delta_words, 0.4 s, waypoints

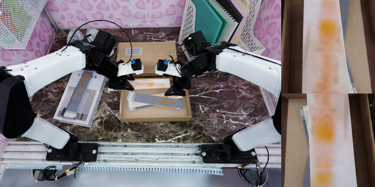R 82 579 365, -63 77 2, 4 0 100, 89. L -62 572 366, 63 77 -3, -4 -1 -100, 43. Camera 713, -4 87 49, 100 4 0

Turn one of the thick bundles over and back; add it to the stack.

R left 3 up 2 tipleft 1 open 1 L up 1 away 1 tipaway 0 close 4
